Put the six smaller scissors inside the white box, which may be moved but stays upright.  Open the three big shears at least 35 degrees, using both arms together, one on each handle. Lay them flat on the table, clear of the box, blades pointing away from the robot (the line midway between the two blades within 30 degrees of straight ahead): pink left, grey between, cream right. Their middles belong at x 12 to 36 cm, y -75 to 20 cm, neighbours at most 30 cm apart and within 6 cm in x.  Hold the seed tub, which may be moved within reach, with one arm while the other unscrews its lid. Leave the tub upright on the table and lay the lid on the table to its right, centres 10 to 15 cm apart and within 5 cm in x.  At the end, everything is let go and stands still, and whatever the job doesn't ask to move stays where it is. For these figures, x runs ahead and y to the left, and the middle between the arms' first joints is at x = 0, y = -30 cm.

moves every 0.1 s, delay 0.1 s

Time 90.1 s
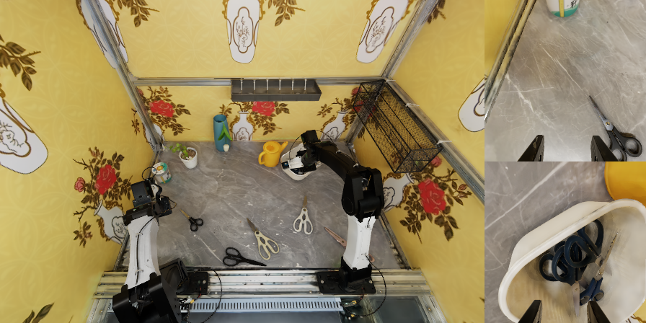C551 R573702402499592540481460590036 L419689342483583554596502526038

R480488463498509499500
R484485471499507500500
R483484471499508500500
R483486469499508500500
R481489463497509499500
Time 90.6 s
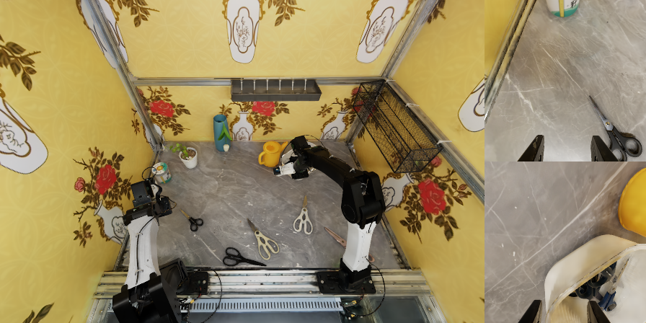C551 R563702391500593536485464592036 L419689342483583554596502526038

R485488469498507499500
R484487469498508500500
R485488467498509500500
R482489462497509499500
R486488469499508499500
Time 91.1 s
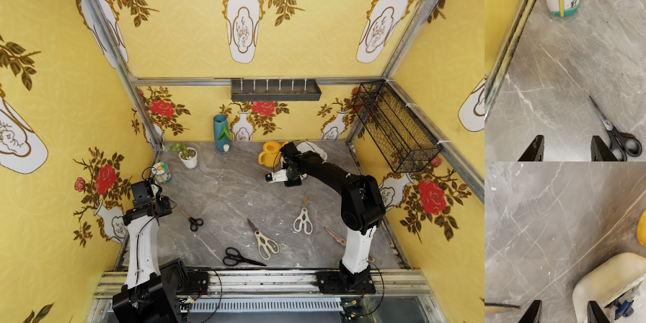C551 R554703380502595531490469595036 L419689342483583554596502526038

R485489469498508500500
R486490467498509500500
R483490463497509500500
R487489469498508499500
R486489469498508499500
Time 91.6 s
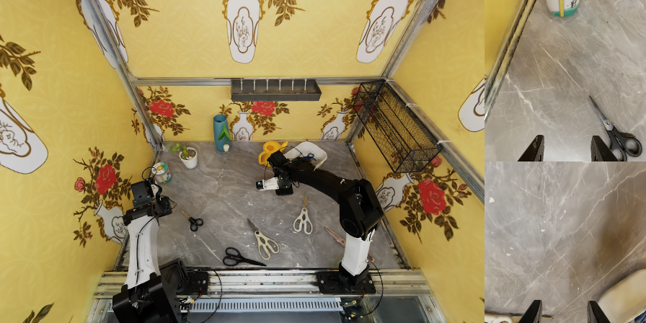C551 R543703368503596526494474596036 L419689342483583554596502526038

R486489468498508499500
R482489464498509500500
R487489470499507500500
R487489470498508500500
R486489469498509500500
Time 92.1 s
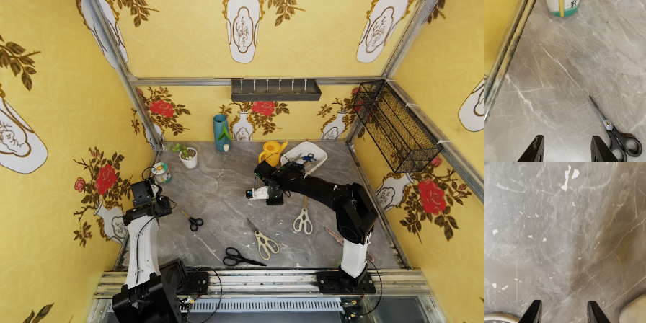C551 R533704356503598522497478598036 L419689342483583554596502526038

R482489465497509500500
R485489472498507500500
R484489473498507500500
R482490473498508500500
R478492468497509500500
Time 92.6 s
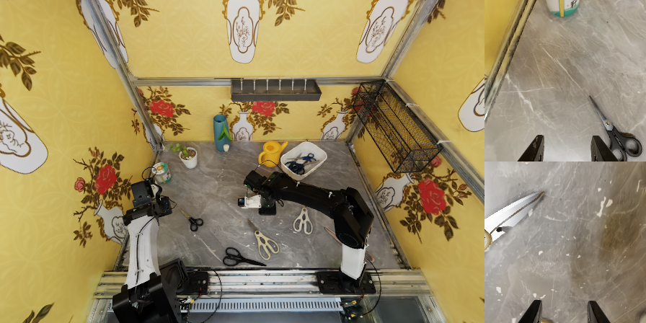C551 R525703345504598518503482598036 L419689342483583554596502526038

R482495473497507499500
R482498471496508499500
R482498471495508499500
R478497467495509499500
R482496473496507499500
